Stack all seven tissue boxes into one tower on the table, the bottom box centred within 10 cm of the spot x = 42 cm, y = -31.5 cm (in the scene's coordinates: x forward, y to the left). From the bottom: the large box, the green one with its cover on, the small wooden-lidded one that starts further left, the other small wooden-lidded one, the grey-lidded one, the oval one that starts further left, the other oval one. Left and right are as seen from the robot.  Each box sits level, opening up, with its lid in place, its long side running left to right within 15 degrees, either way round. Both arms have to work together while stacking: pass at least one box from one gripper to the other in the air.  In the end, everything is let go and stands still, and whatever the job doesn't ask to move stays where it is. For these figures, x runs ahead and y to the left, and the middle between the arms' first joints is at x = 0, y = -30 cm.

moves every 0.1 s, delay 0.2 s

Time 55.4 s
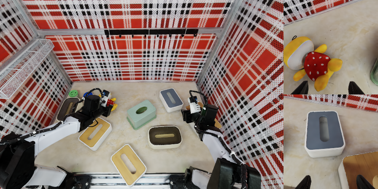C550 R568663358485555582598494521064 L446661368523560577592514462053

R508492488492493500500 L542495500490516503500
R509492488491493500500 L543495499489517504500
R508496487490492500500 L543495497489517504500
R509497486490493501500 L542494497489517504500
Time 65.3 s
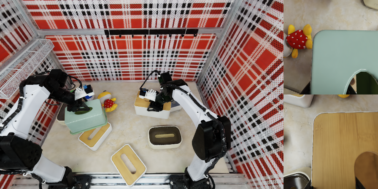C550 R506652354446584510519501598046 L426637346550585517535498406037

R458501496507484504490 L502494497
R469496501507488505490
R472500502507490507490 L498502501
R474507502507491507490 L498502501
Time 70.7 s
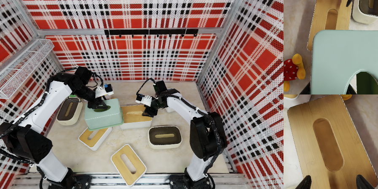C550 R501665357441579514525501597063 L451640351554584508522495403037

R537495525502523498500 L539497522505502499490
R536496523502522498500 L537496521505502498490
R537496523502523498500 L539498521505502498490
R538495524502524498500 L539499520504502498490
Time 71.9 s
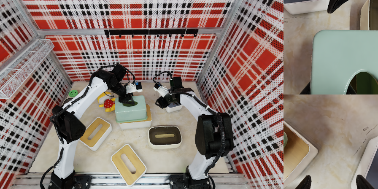C550 R527665376457580542571502570063 L486650365555584503511497401037

R534499528502522498500 L508499508505500498490
R532499527502522498500 L505496507505500498490
R529498523502519498500 L504497506504500498490
R526499521503517498500 L503496504504500498490
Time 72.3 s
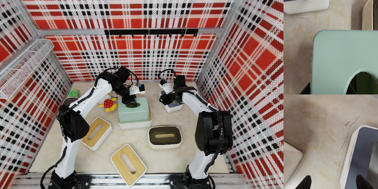C550 R535666383465581548582503557063 L489655366554584502510496401037

R523501519503516498500 L503497503503500499490
R521502519503516498500 L502497502
R520501518503515498500 L500497500
R519500518503514498500 L500498500
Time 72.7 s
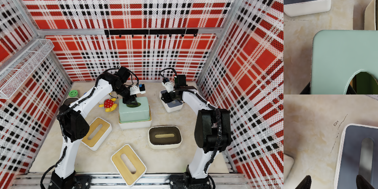C550 R538667386470581551588503547063 L490655367556583504510497401037

R519498518504513498500 L500498500
R519498518504513498500 L500499501
R518498516504512498500
R517497513504511498500
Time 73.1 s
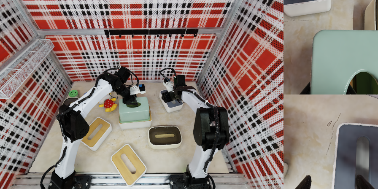C550 R540669389474581552591503541063 L490655367556583504510498401037

R515495512504509498500
R514494510504508498500
R514495509503507498500
R513495509503507498500
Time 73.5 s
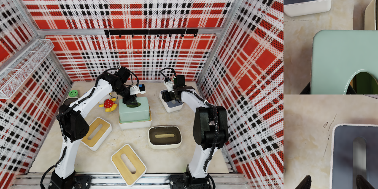C550 R541670390477581553593502537063 L490655367556583504510498401037

R512495508503505498500
R509496506502504498500
R505498503
hold
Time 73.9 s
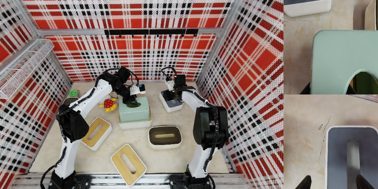C550 R543669392480580556594500533063 L490655367556583504510498401037

hold
hold
R499501499
hold
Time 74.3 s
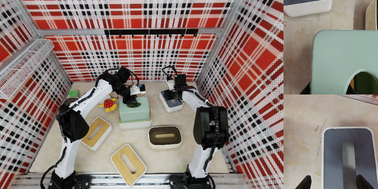C550 R545669393482580557595499531063 L490655367556583505510499401037

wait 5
L500499499500500500516
L500499499500500500516
L500499499500500500515
L501497499
L499490498
L495483498
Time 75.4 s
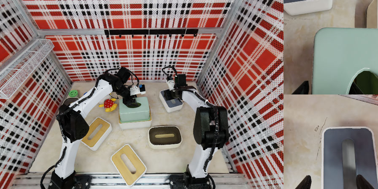C550 R545669393482580557595499531063 L490656367554584505511499401052

L491474497
L489464498
L483463494501497498500
L477468489500494499500
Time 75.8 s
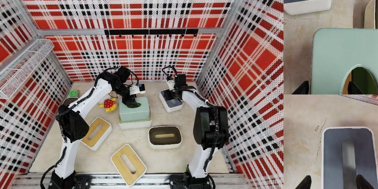C550 R545669393482580557595499531063 L489652366554584505511499401052

L470477480498489500512
L467479475499486500512
L474483482501487499506
L475486487503486498500
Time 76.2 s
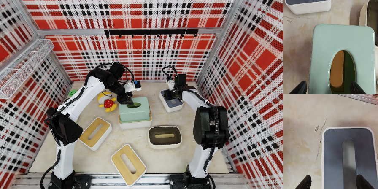C550 R544669393482580557595499531063 L482644361553584507516498401060

L475493488503484498500
L473500486501484499500
L471501486501483499500
L471501488503482498500
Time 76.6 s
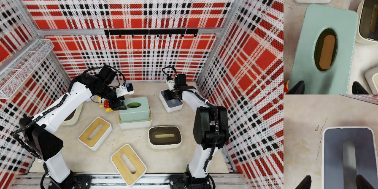C550 R544669393482580557595499531063 L473640351551585513529498404063

L468506486502481499500
L479504495502486499500
L480507497503486499500
L478513497503485499500
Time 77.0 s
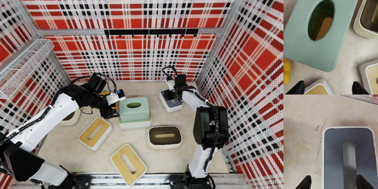C550 R544669393482580557595499531063 L463642341548586520543498410063

L470521489501482500500
L478511496502486499500
L479509498503486498500
L478513497503485499500
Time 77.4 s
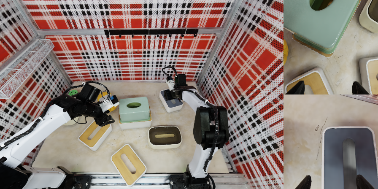C550 R544669393482580557595499531063 L455648335543586526555498416063

L471522490501483500500
L478514495501487500500
L478512497502487499500
L477515497502486499500
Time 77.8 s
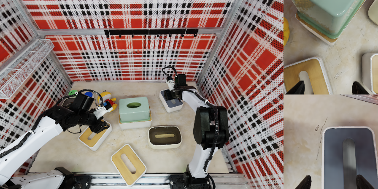C550 R544669393482580557595499531063 L448653330539587531565498424063

L473521491501485500500
L478515494501487500500
L484513500502488500500
L487514504502489500500
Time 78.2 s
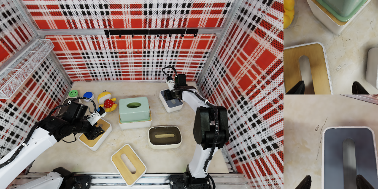C550 R544669393482580557595499531063 L440659324534587536574498433063

L488516504501489500500
L489513505501490500500
L492509506502492500500
L493507506502493500500
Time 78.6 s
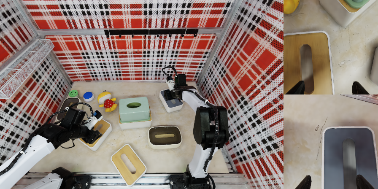C550 R544669393482580557595499531063 L436664322530587538580499440063

L494506506502494500500
L494506506502494499500
L494506506502494499500
L494506506502494500500
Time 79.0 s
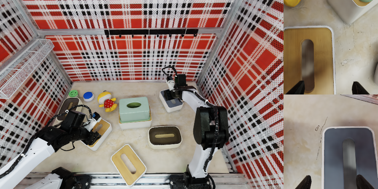C550 R544669393482580557595499531063 L434667321528588540583499444063

L496503507502496500500
L497501507502497500500
L498500507502497500500
L498500507
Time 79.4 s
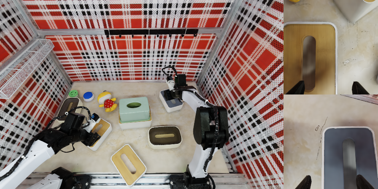C550 R544669393482580557595499531063 L433668321526587541585499447063

L499500507
L499500506
L499500505
L499501504
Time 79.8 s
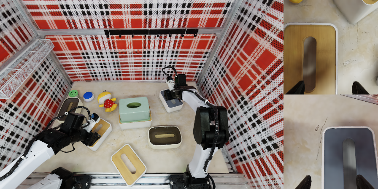C550 R544669393482580557595499531063 L433668321526587542585499448063

L499502502
hold
hold
hold
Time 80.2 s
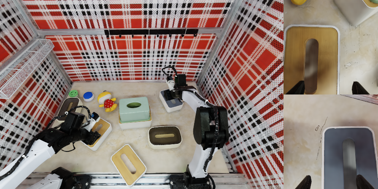C550 R544669393482580557595499531063 L433668323526587543586500449063

hold
L502508502
L503517505499501500500
L505528509
L507530513
L507526515503502499500
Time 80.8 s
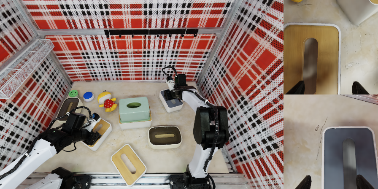C550 R544669393482580557595499531063 L433674323525588541586499449063

L508518516505502498500
L508512516505502498500
L507507514505501498500
L507507512504501499500
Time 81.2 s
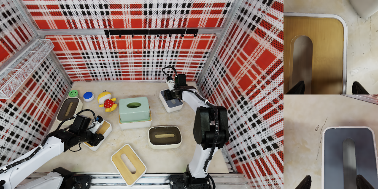C550 R544669393482580557595499531063 L433683325524589539586499449063

L506506509503501499500
L505507507
L505506505
L505506504
